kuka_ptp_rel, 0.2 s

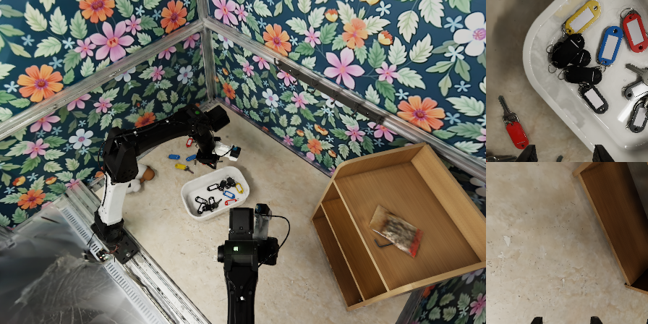R joints 42 83 76 -63 30 6, 292 -155 214, 55 -17 -82, 38 -82 43, 33. L joints -9 119 109 -72 10 52, 423 212 133, 9 -18 -98, -87 -48 1, 36. Camera 60 -259 1010, 41 37 -83, 67 -74 0

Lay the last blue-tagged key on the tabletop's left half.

R: GRIP(33.6)
L: PTP_REL {A1 -4.26, A2 -0.06, A3 -5.10, A4 5.05, A5 0.86, A6 2.53}
L: GRIP(36.0)
